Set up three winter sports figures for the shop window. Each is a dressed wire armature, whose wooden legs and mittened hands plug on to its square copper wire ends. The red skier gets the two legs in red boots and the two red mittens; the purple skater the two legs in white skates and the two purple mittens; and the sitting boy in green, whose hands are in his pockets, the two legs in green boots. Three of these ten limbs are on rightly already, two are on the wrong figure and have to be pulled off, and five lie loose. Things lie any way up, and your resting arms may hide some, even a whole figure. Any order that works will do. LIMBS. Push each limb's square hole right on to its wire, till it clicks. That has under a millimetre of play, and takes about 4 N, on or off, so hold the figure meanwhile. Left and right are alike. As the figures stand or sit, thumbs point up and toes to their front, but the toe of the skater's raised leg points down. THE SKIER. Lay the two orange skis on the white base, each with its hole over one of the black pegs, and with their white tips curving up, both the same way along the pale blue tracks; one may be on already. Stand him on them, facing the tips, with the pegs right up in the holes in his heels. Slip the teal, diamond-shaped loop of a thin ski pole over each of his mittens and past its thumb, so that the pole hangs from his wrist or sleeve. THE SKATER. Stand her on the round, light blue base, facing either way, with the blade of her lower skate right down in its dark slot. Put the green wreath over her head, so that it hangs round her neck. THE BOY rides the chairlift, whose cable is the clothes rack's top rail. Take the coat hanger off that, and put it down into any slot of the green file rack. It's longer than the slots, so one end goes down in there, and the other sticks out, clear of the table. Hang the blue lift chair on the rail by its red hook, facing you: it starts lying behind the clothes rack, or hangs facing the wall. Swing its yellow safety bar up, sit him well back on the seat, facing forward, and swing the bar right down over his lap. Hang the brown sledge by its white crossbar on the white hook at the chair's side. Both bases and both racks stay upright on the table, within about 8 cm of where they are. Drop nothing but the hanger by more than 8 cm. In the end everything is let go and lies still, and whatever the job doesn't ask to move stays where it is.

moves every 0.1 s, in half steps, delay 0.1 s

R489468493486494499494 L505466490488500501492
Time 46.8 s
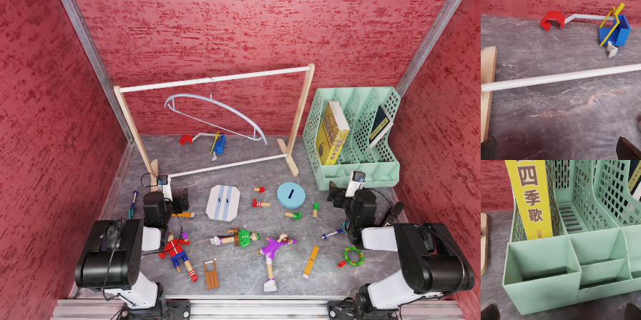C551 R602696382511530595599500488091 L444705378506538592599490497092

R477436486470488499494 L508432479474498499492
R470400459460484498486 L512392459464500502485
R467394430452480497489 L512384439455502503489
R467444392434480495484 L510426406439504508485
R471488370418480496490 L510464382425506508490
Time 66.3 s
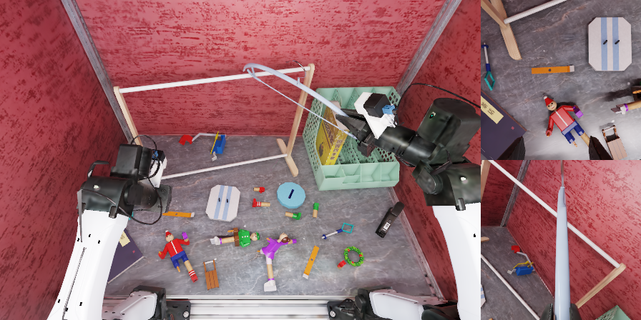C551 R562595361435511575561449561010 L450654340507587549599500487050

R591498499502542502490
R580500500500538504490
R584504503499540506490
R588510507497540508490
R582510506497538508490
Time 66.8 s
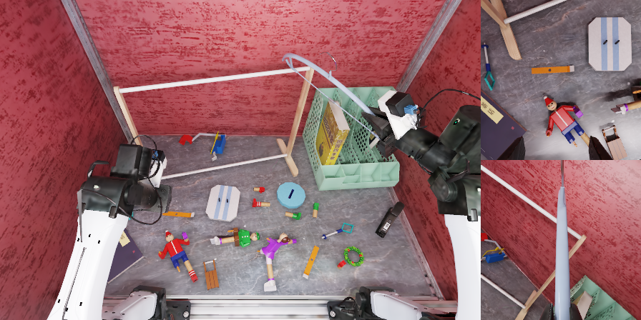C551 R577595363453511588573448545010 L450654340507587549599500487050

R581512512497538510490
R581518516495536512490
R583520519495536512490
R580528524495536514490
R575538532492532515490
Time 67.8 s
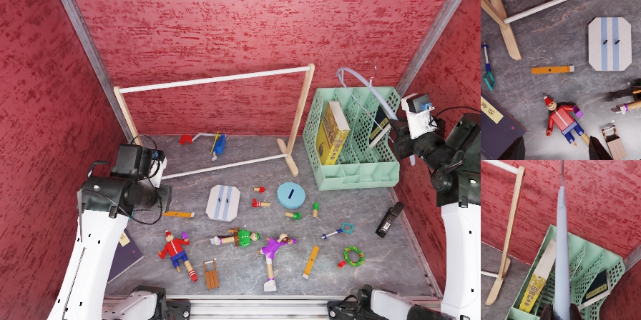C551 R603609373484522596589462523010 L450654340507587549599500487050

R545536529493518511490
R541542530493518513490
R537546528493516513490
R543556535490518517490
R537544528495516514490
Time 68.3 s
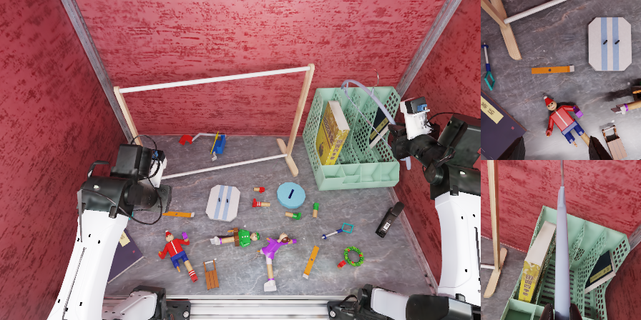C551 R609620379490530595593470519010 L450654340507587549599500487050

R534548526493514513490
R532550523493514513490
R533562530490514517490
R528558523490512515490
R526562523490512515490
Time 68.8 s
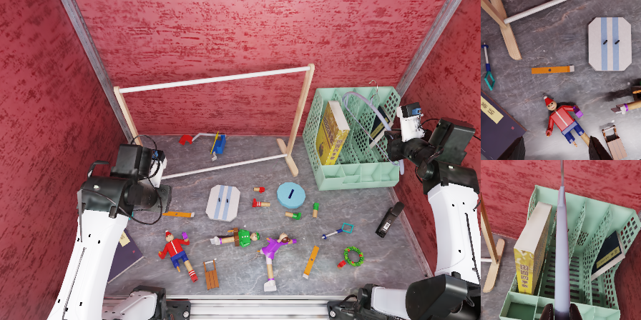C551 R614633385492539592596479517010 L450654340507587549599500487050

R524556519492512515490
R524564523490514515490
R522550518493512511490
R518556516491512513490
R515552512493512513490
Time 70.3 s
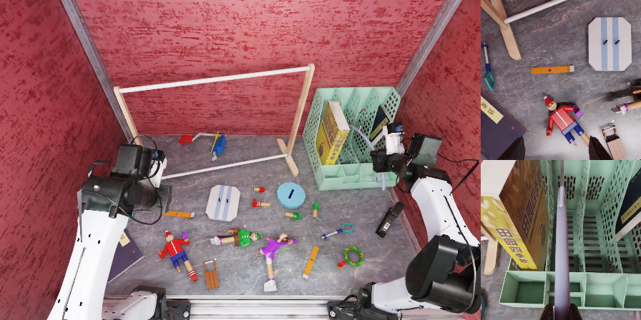C551 R618662390492555583599499511010 L450654340507587549599500487050

R508516505500506504490
R508512503500506502490
R506506503
R506502501502506502490
R506502501502506502490
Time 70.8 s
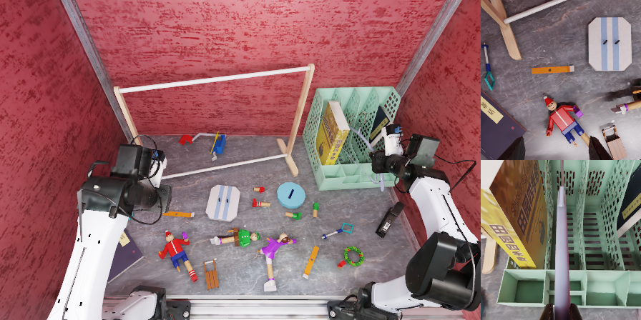C551 R618664391492557582600500510010 L450654340507587549599500487050

R506502501502506502490
R506502501
R506502501
R504498500
R502496500
R500496500
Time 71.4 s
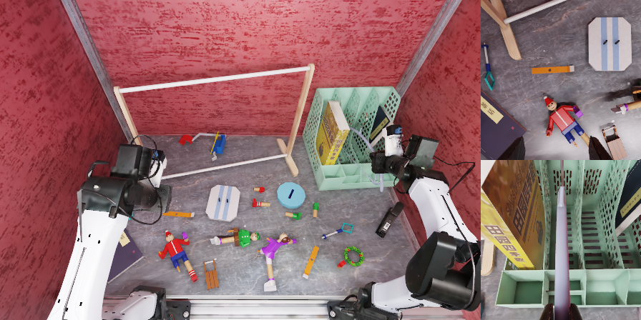C551 R619665391493556582600501507010 L450654340507587549599500487050

hold
hold
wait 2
R499512512
R499526526
R500540540502500498490
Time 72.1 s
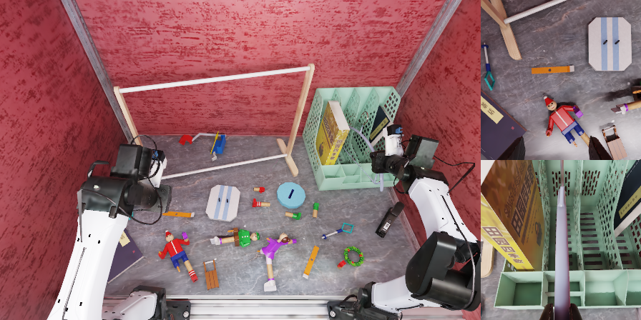C551 R619665392494556583600501507010 L450654340507587549599500487050

R497552548
R496540536
R497530534
R497520534
R494522536
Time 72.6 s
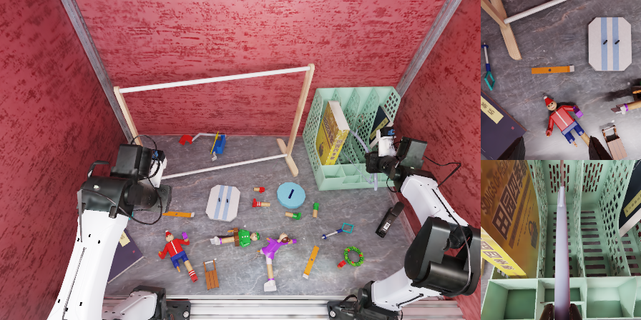C551 R619672397494556583600500506010 L450654340507587549599500487050

R495522526
R496520522
R496514520
R496518522
R494522521
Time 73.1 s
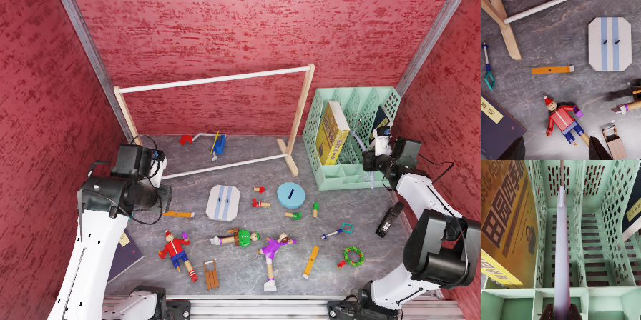C551 R619675401494555583600500507010 L450654340507587549599500487050

R496522522
R496520522
R496516518
R495514514
R495512510
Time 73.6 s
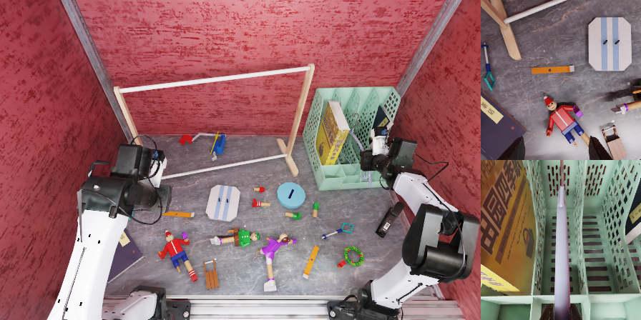C551 R619677404494554584600500507010 L450654340507587549599500487050

R495512508
R495512506
R495512506
R495510506
R498510502
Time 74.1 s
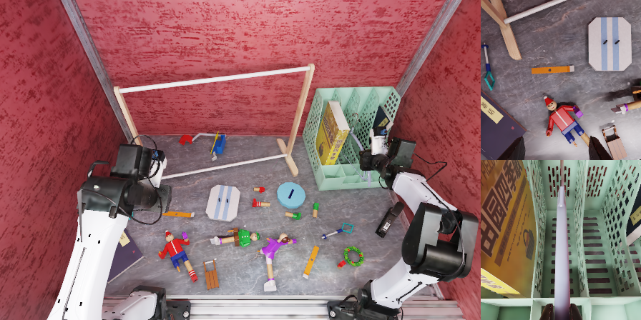C551 R618678405494554584600500507010 L450654340507587549599500487050

R498508500
R498508496
R498506496
R498506496
R500506496
R500508496
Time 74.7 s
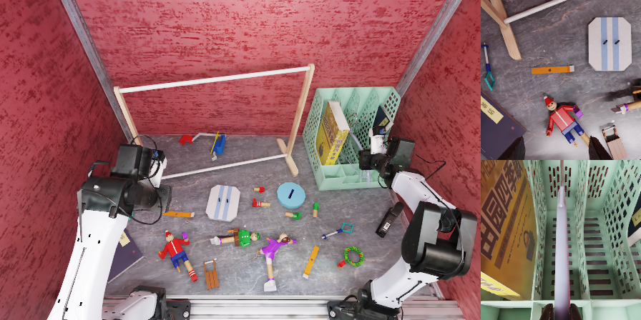C551 R618678405494554584600500507010 L450654340507587549599500487050

R498506496
R500506496
R500506496
R500506496
R498506496498500502520
R498506496498500502520
R500506498498500502517
R502496502
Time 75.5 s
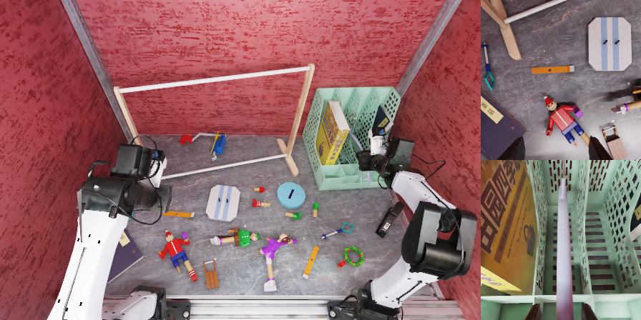C551 R618679404494556582600501507029 L450654340507587549599500487050

R501492506
R501490506
R503488506
R503490506
R504490504
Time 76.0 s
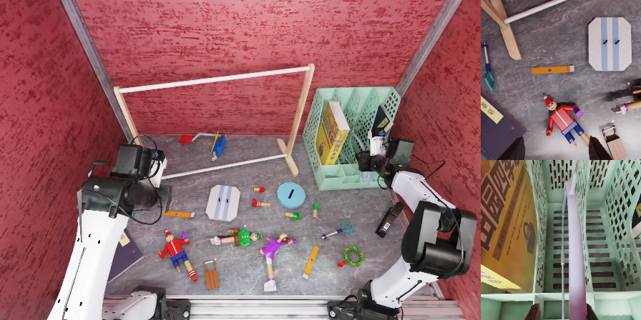C551 R618680404494557582600501507029 L450654340507587549599500487050

R502492504
R502494502
hold
hold
hold
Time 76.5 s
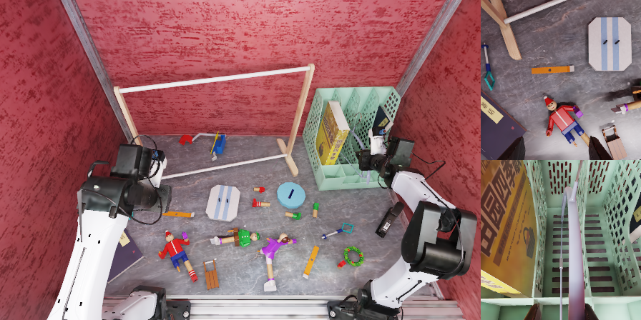C551 R618679405494555583600501507029 L450654340507587549599500487050

hold
R500472496 L501498528502500498500
R501444492 L502496559504500496500
R497408474500498502500 L504496599506500497500
R490376457500496502500 L505492629511500495500
R492422441 L505496645515502493506
R494480437 L505502649515502493506
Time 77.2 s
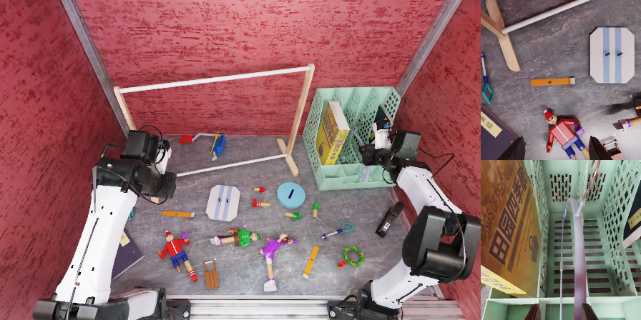C551 R618668403494555584600501507029 L451657353507588547599499487051

R499542448494498499500 L507516647515504495509
R503572466492498499500 L509526646515504495505
R506542484 L508538642513504495508
R506504497505498494500 L506546639512504497505
R506486503509498495500 L504552637514504497508
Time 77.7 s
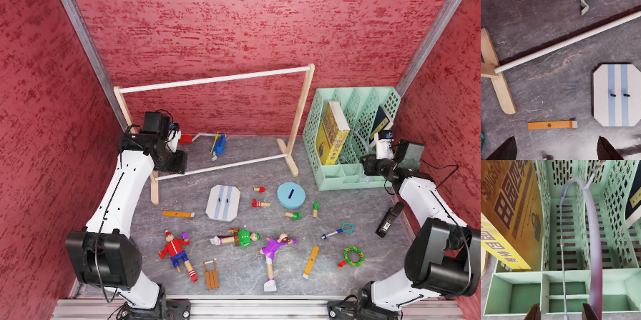C551 R618675395493558581600503506029 L453666379509588548599497486064

R504486500507498495500 L504558633514504497505
R502490498504498496500 L503564629517504496508
R502494496 L501568629519504496505
R501494494 L497572628521504496508
R501494494 L493572630521504494506
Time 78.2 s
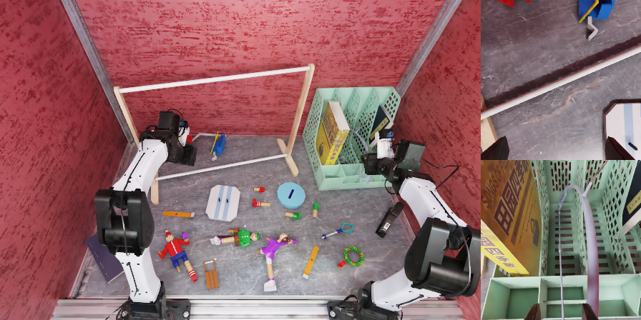C551 R618674396494556583600502506029 L454684400511587549599497484076

R501494494 L486570631525504495509
R500490496 L481568631527502493506
R498490498 L468562631533502493508
R498492500 L460556635537502492506
L446538637541500490500
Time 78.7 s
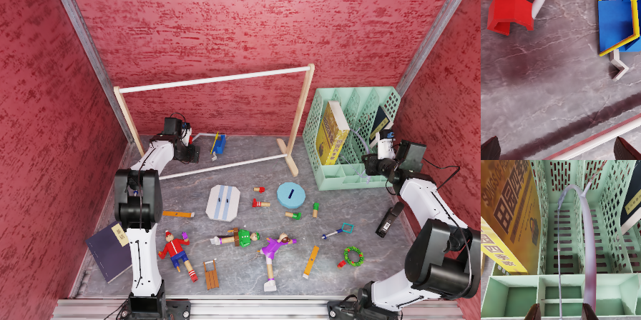C551 R619673395494556583600501507029 L451704421513582556599495484089

L436524638543500490500
L445512623539500492500
L461506607533502495500
L485500571522504496500
L500496542516504498500
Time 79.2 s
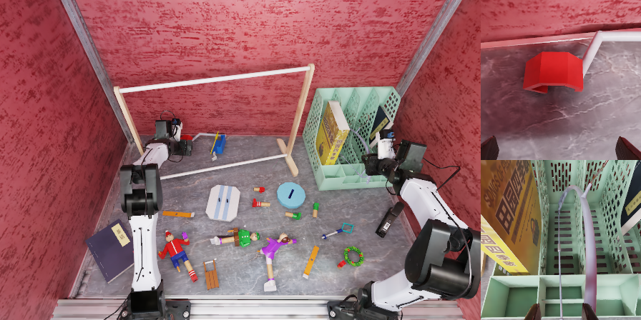C551 R619673395494555583600501507029 L440712442515570570599494486091

L502494520510504499500
L500494516508504499500
L501498514506504499500
L501498512506504499500
L499500512
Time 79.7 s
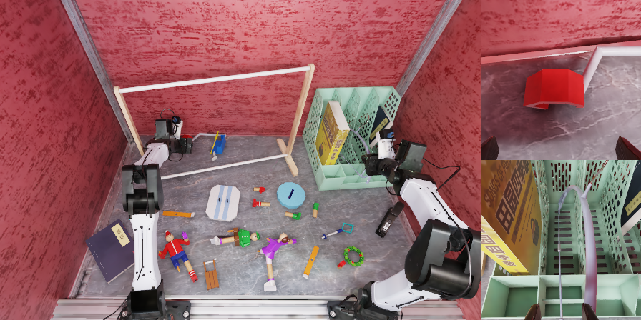C551 R619673395494555583600501507029 L441711444516567572599494484091

L497504508
L496504504
L496502502
L496498502
L496498502
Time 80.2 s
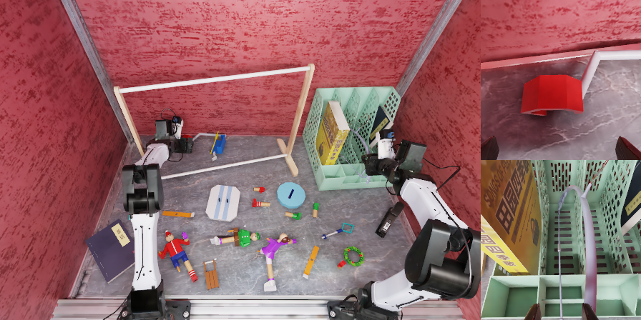C551 R619673395494555583600501507029 L441712446517566573598493483091

hold
hold
L500504498
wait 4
L501516510
L500528520496500500500
L500528520
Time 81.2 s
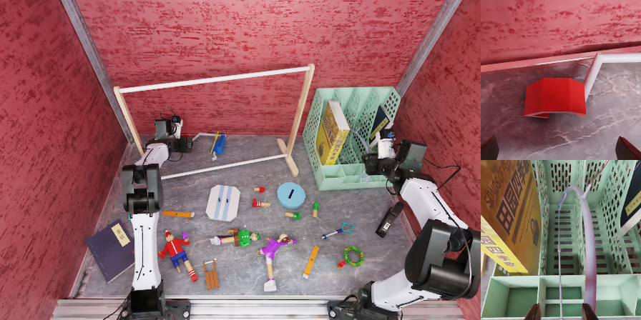C551 R619673396494555583600501507029 L440712447517565574598494483091

L502528516
L505522509
L505516513
L505514507
L508516505
